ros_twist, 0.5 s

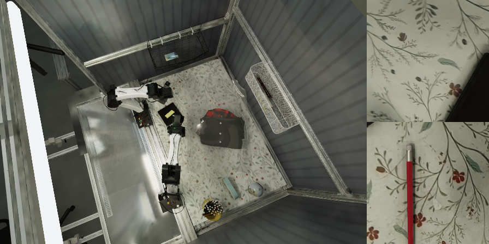R 178 48 116, 8 17 -98, 94 -34 2, 35. L 168 326 132, 20 29 -94, 60 -79 -12, 47. Camera 103 -252 1375, 11 27 -96, 93 -37 0

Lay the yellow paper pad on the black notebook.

right_twist: {linear: {x: 0.001, y: 0.000, z: -0.001}, angular: {x: 0.00, y: 0.00, z: 0.00}}
right_gripper: {position: 0.035}
left_twist: {linear: {x: 0.000, y: 0.000, z: 0.000}, angular: {x: 0.00, y: 0.00, z: 0.00}}
left_gripper: {position: 0.047}
